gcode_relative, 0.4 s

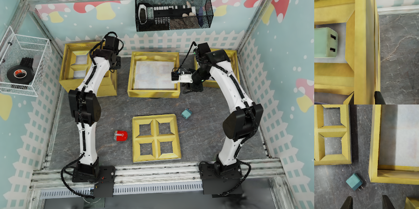R 344 -138 223, 2 44 -90, 100 0 3, 28. L 554 242 154, 51 22 -83, 8 -98 -21, 14. Camera -121 2 979, 45 -1 -89, -2 -100 0

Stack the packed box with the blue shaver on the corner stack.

T1 G91 G1 X-6.2 Y-38.4 Z-25.9 A-0.6 B0.9 C4.2 S27.8
T2 G91 G1 X0.7 Y0.8 Z0.8 A0.2 B-0.3 C0.3 S12.6
